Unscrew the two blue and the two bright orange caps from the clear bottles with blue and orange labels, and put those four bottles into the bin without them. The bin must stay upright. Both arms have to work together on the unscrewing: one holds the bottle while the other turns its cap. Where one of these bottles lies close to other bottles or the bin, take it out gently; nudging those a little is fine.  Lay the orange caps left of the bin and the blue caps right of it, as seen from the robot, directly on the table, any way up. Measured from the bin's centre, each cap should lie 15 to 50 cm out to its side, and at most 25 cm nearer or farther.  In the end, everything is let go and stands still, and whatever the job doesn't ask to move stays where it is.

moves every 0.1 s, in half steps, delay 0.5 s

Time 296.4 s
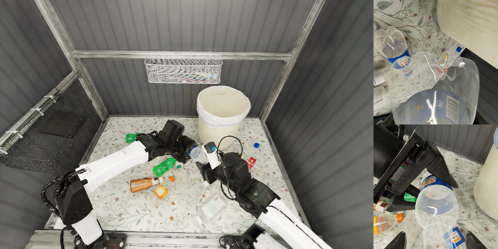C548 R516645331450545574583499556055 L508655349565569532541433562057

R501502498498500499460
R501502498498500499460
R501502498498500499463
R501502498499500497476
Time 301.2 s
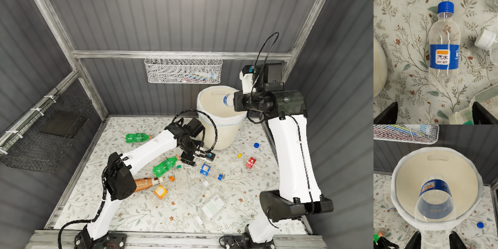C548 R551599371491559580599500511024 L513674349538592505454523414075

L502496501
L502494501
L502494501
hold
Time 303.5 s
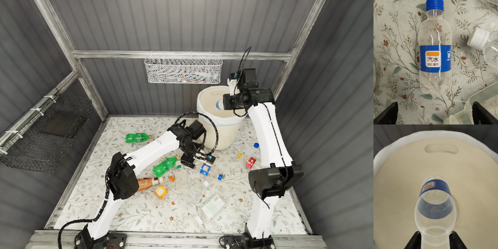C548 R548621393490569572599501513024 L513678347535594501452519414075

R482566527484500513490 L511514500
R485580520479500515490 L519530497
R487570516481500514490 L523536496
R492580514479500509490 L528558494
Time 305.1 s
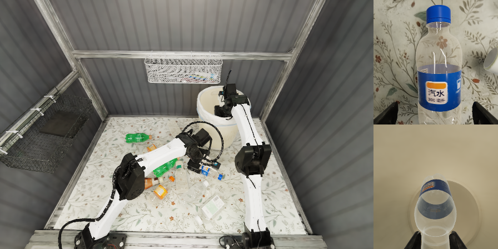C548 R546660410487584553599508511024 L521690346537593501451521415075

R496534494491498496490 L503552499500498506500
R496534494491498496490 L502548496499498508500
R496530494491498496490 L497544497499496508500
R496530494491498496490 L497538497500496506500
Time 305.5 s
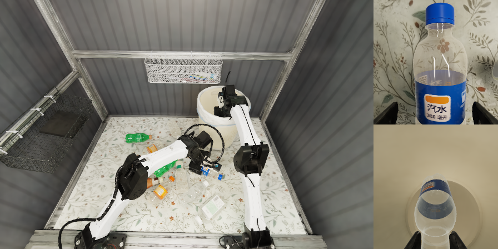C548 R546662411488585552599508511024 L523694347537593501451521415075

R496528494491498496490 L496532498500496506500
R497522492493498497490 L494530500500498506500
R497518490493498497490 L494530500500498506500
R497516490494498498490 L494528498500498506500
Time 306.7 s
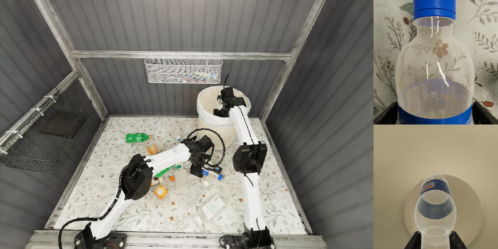C548 R546667410488587547599507511024 L523701346534594501452519414075

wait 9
R500498500500500500528 L500498500500500500460
R502498501500500500528 L500498500500500500460
R502498501500500500524 L500498500500500500460
L500496500500500500460
L500498500500500500460
L500496500500500500460
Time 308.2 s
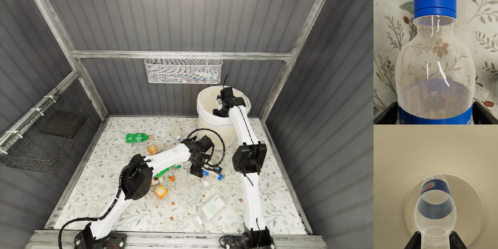C548 R545667410488587547599507512026 L523701346534594501452519414066

R502484501504500500500 L491472501
R503464503511502500500 L481448499
R504426495517502507500 L467408497
R504388484523502513500 L456368497
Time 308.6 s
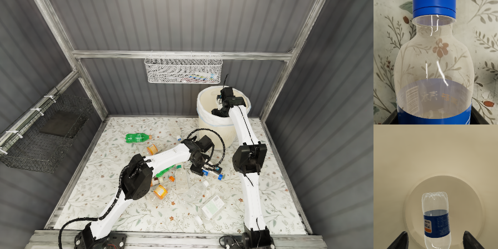C548 R545666411488587548599507512051 L523701346534594501452519414056

R501348481533502514500 L451332504505504487490
R495324481540502514500 L452314506506506479490
R501330466537502504500 L456332502506512464490
R508354449530500495500 L465360496502518453490
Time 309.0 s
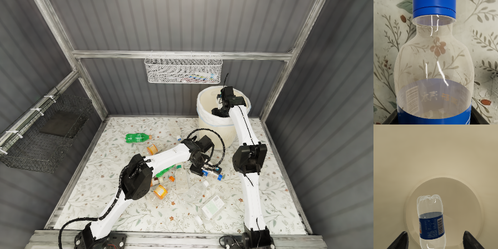C548 R546666411488586549599507512051 L522701345533595500452517414056

R516370429527504492500 L476398490503524445490
R526370420529508492500 L493416495506528438490
R513386404529514508500 L509426499513532432490
R500398394530520523500 L518420503519534428490
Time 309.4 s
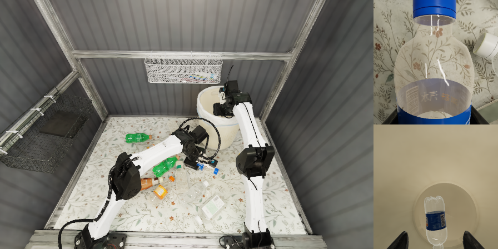C548 R545649408486580559599508513051 L515681347536593502453519414056

R482436380521528543500 L521410506529538423490
R468458383518534557500 L519402506536538422490
R460482387514538572515 L517404505538536427490
R456494391510540582515 L518406503540534434490
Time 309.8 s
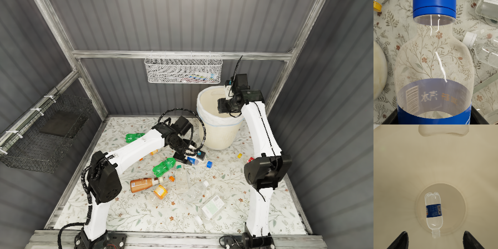C548 R548632396489574566599505511051 L507670346554584497453527416056

R455498398505542588507 L519418501533526451490
R453498403504542592500 L516432498525520465490
R452502405500540595500 L511442494519514475490
R452510405496538595500 L506450491514510482490
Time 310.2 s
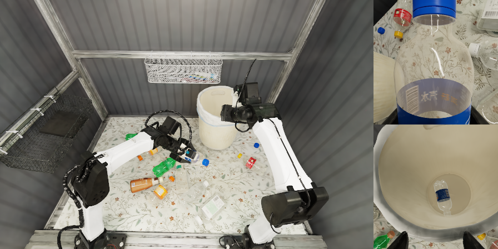C548 R546625374487569571598520499054 L506666347575566494454545423056

R454514406491536596500 L503456493510508485490
R452516405489534597500 L501458492510508487490
R454520401484532597500 L500464494509506489490
R453522397482530596500 L500478496505504493490
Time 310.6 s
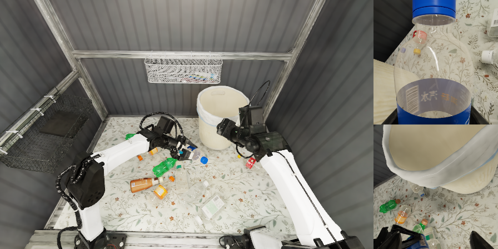C548 R540629354477563574581554479065 L508661349585553493457560433056

R451526424482526586500 L501494498
R450532454483524575500 L500504500
R462524504488522551500 L499508502
R472520536494520532500 L499508502
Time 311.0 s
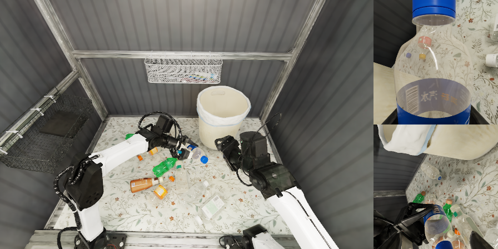C548 R533634336464556575547580463065 L509657348587549493458565436056

R486500540502516520500 L499508502
R494492530507512514500 L500506500
R500490517509508510500 L500506500
R501492513508506507500 L499506502
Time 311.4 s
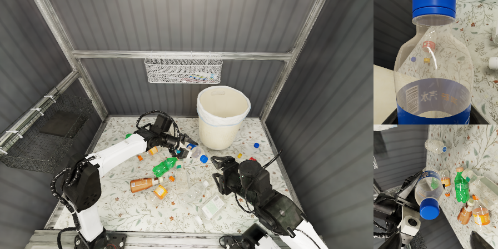C548 R524640320449547572512587452065 L509654347588546492459567438056

R502496512507504505500 L499506502
R503498510506504502500 L499506502
R501498507506504502500 L500506500
R502496505 L500506500
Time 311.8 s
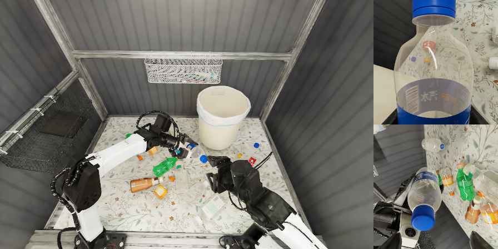C548 R521642323450546573501585448065 L509654348588546492459567438056

R501498503 L500506500
L499506502
L499506502
L499506502
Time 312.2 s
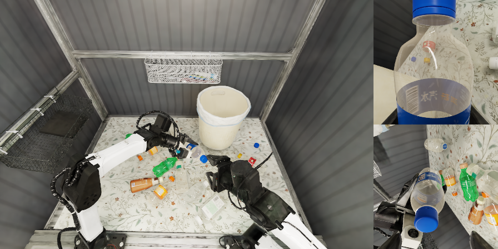C548 R520642324450544575499586449065 L509654348588546492459567438056

L501504503
L501504503
L501504503
L501504503
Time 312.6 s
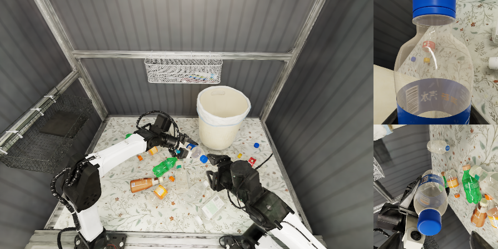C548 R521642325451542576498587450065 L509654347588546492459567438056

hold
hold
hold
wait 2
R487504516
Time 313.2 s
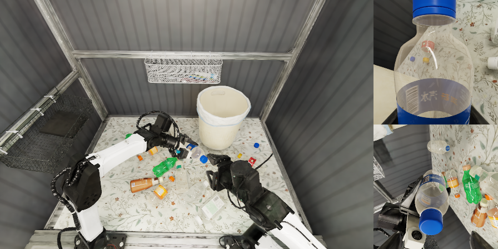C548 R521642325451542576498587450065 L509654347588547492459567438056

R472508532
R469506539
R468506541
R479490526505500504500
R488478513509500506500
R493476506509500506500
R494480504507500505500
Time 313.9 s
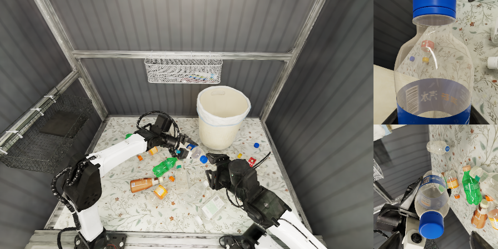C548 R519644327452544576499586449065 L509655347588547492459566438056

R495482502505498504460
R495484502505498504460
R496486500503498503460
R497494497500498500471 L499496502
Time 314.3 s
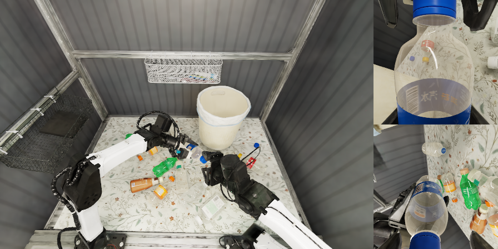C548 R516647331452546575500585447065 L509655348588547492459566438057

R497494497500498500472 L499496502
R497494497500498500472 L501496503
R497494497 L501496503
R497494497523478464490 L499496502
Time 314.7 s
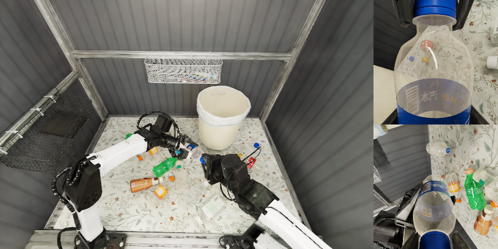C548 R516645332453544576498586449029 L509655347588547492458566438057

R499494497546460428490 L499496502
R499494497566442397490
R498496495578432378490
R498498495581426369490
R499500493584424363490
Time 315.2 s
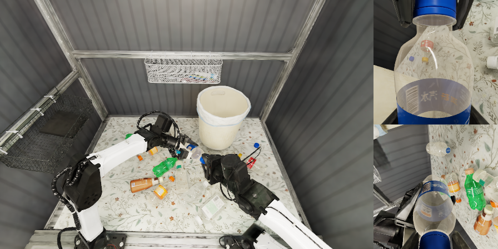C548 R516645332453544576499587450029 L509655347588547492458566438057

R499502493584424363490
R499504491584424362490
R501504492584424362490
R503504493584426363490
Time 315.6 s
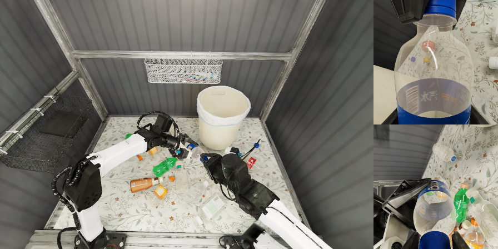C548 R517644332453543577545587479029 L509655348588546492459567438057

R502506494583428365490 L502498494
R502506494583430365490 L504498495
R508502490559450403490 L502498494
R512498486536470439490 L502496494
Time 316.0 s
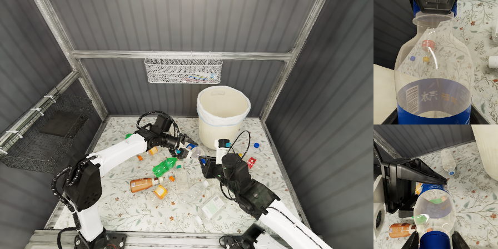C548 R516643332452542577586541531029 L508655348588547493459567438057

R518494477517486468490 L504496495
R521492474507494483490 L504496495
R520494478502498490490 L502496496
R518494483500500494490
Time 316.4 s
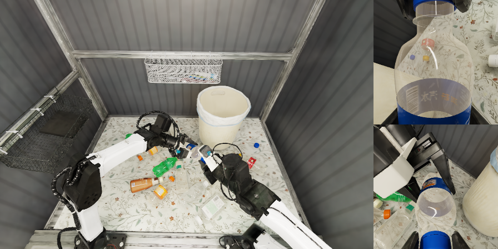C548 R516643331451542576571469563029 L508655348588547493459567438057

R516496487
R516498487
R514494486
R514494486
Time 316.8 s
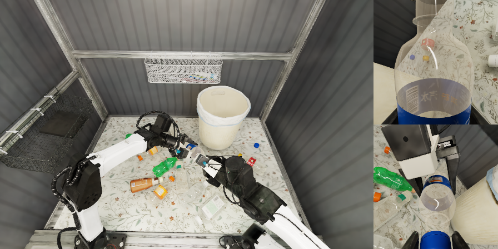C548 R518642328450542576557450565029 L508655348588547493459567437057

R513494488
R511498494
R508500497
R506500500
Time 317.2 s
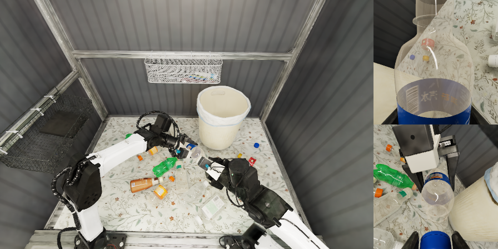C548 R520641325450543575555449566029 L508655348588547493459567437057

R506500502
R506498502
R506498502
R506498502
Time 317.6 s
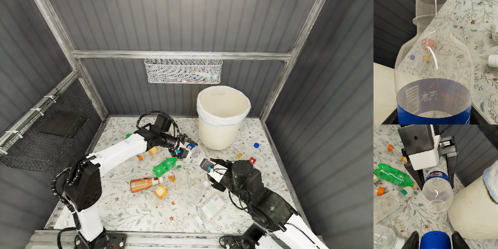C548 R521640323450543575555449566029 L508655348588547493459566437057

R504498502
hold
hold
hold
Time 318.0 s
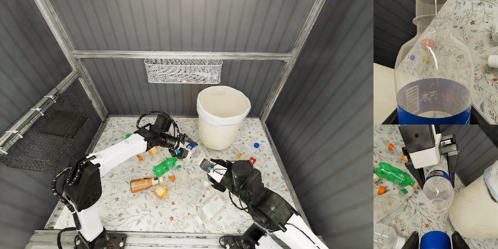C548 R521640323450543575555449566029 L508655348588547493459566437057

hold
R527512507489508506490
R554524511478516511490
R590542517461528523490
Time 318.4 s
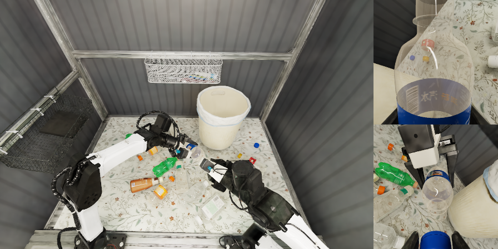C548 R521640323450543575555449566029 L508655348588547493459566437057

R603556512449532535490
R603562507441536545490
R591564500440536551490
R580566505440536553490
R578572510441540556490
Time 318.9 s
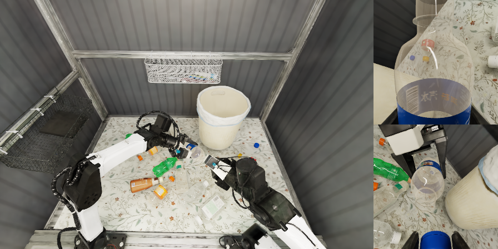C548 R528641326457546578562453563029 L508655348588547493459566437057

R583570523446542549490
R585568535450544542490
R582564553456542528490
R581566565460540518490
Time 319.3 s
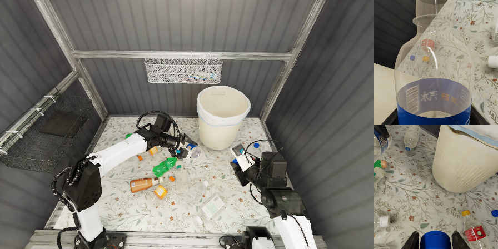C548 R552648330472558577586480546029 L508655348588547493459566437057

R580560580464536505490
R581560593465534495490
R574558606469530487490
R567560611469528481490
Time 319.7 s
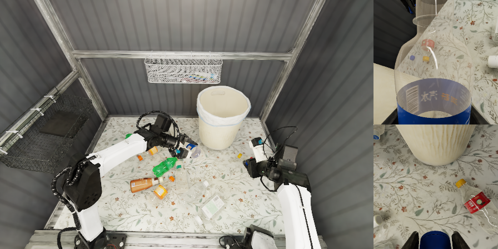C548 R569660336478574564597510521029 L508655348588547493459566437057

R558564612469526481490
R556570607469526481490
R547598582470524483490
R537622558470520488490
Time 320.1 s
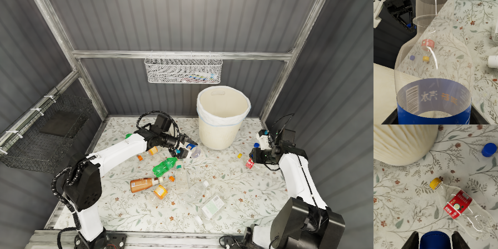C548 R583669351487585551599515500029 L508655348588547493459566437057

R521626524477514493490
R511614511484508496490
R504584502492504499490
R497572497
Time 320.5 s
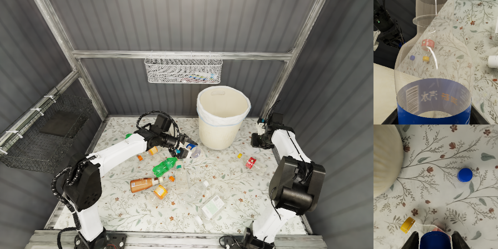C548 R593677373502591542599504487029 L508655348588547493459566437057

R493570491493500501490
R489568485490500503490
R488558482490500504490
R487548480490498504490
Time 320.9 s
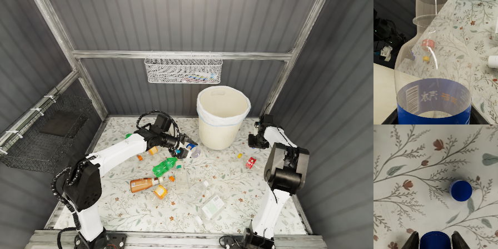C548 R597693380509594533598497480029 L508655348588547493459567438057

R487542480490498504490
R486542477488498504490
R486542475488498504490
R485542474488498504490
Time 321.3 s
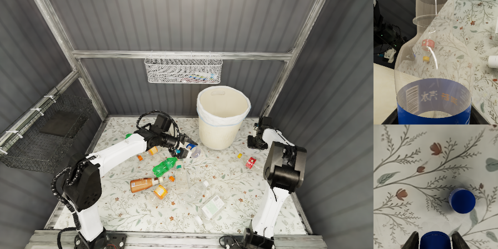C548 R598697382510593535598497480029 L508655348588547493459567438057

R487538478488498504490
R491526485492498503490
R497510492
R498500495
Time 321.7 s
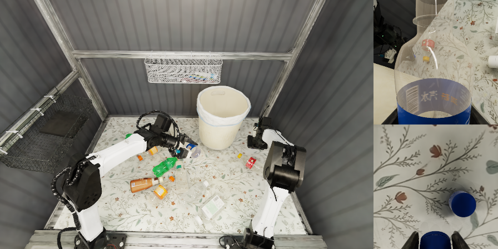C548 R598698382511593535598497480029 L508655348588547493459567438057

R499496497
R498496499
R498496499
R498496499
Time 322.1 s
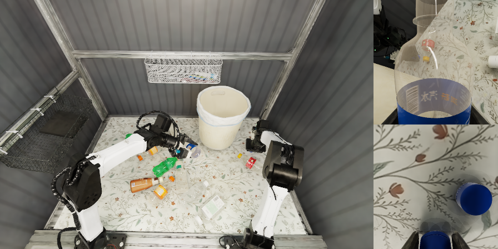C548 R597703380509595531598497480029 L508655348588547493459567438056

R498496499
R498496499
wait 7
R502496501
R502496501
R502496501501500498520
R502496501500500500520
R502494501500500500518
R502494501
R500466500503500499508
R499438497503500499508
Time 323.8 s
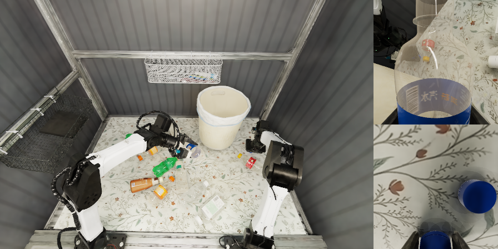C548 R597703379508595530598498480029 L508655348588547493459567438056

R496396488504502500500
R494360483508502501500
R479360455516502509500
R467376426519502516500
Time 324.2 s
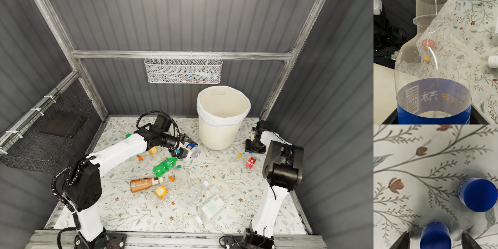C548 R596703379508595529598498481049 L508655348588547493459567438056

R450416395520500525500
R448446384520502530500
R443460386523502533500
R440458398529500535500
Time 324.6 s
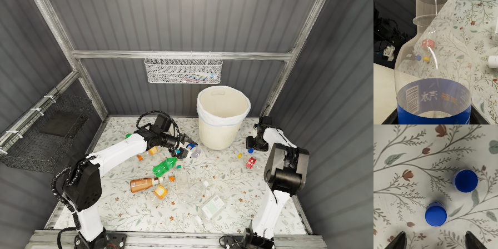C548 R595690376508595531598498481055 L508655348588547493459567438056

R429446415534496533500
R421442423534492533500
R406440434535486530500
R397444434533480526500
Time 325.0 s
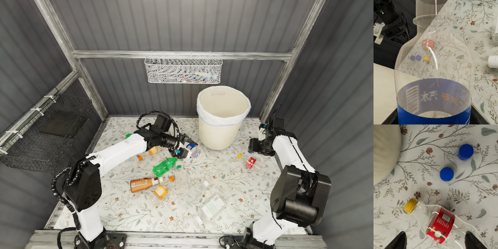C548 R588675358499591541598510481055 L508655348588547493459567438056

R386448441531470519500
R378448448532464511500
R371450461534456501500
R373450468537454494500
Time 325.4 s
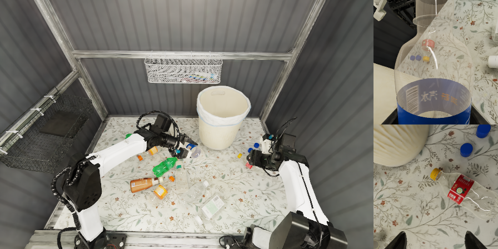C548 R578666341486582555596526486055 L508655348588547493459567438056

R379450479540454486500
R385446490547460480500
R392442499550468477500
R396436505553478481500
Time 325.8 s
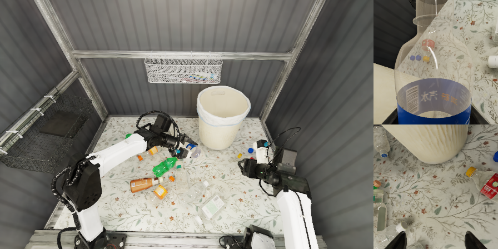C548 R560656331472569567595531507055 L508655348588547493459567438056

R411452537546492487500
R421466563540504492500
R448486587529514499500
R461496590520518504500
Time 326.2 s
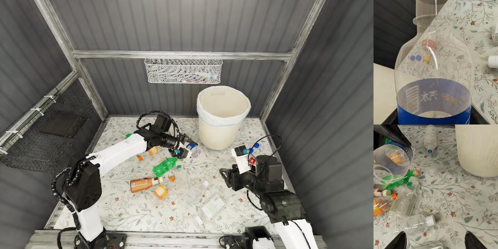C548 R537648322454557568588518545055 L508655348588547493459567438056

R481486568518516509500
R488474545517512511500
R494464530517510511500
R497470524513508510500
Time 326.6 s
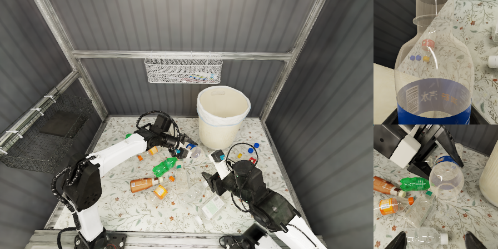C548 R520644321446549568579501562055 L508655348588547493459567438056

R498476521510508508500
R497478518510506508500
R498482516508506507500
R497488514504504506500
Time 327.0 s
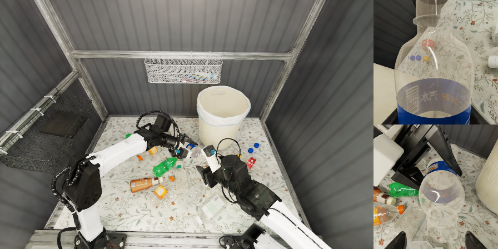C548 R517648329450549572581497558055 L508655348588547493459567438056

R497496507
R498500504
hold
hold
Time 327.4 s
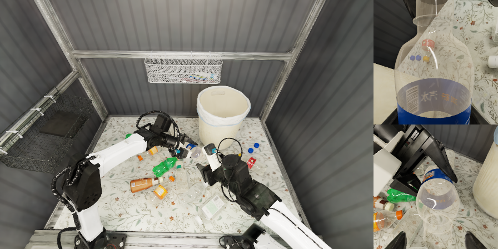C548 R517645330451545574583497556055 L508655348588547493459567438056

hold
hold
R500502500500498500460
R500500500500498500460
